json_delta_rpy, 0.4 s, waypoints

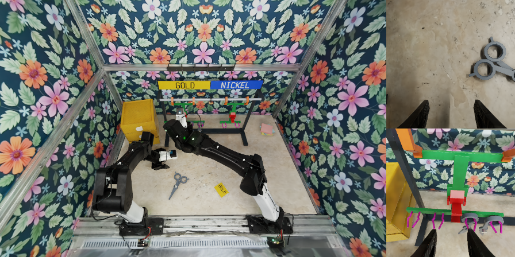R 417 115 278, 93 4 -37, 5 -100 3, 39. L 296 202 86, 14 -53 -84, -99 -6 -13, 52. Camera -117 68 886, 63 -1 -77, -1 -100 0

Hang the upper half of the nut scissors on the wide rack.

{"right": {"position": {"x": -1.2, "y": -6.1, "z": -4.5}, "rotation": {"roll": 0.1, "pitch": 1.4, "yaw": -2.0}, "grip": 0.45}, "left": {"position": {"x": -36.1, "y": -29.9, "z": -20.7}, "rotation": {"roll": 0.8, "pitch": 6.4, "yaw": -18.2}, "grip": 0.60}}
